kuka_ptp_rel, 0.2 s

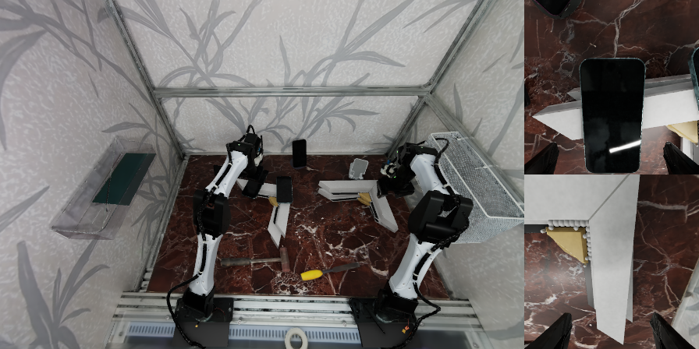R joints -16 122 111 -80 0 -16, 396 -419 124, -1 0 -100, 0 -100 0, 67. L joints -18 134 131 -71 0 4, 487 146 128, 23 -9 -97, -37 -93 0, 91. Camera -89 80 892, 62 3 -79, 1 -100 -3

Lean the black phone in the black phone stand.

R: GRIP(66.4)
L: PTP_REL {A1 -0.10, A2 2.87, A3 2.46, A4 -1.44, A5 -0.03, A6 0.05}
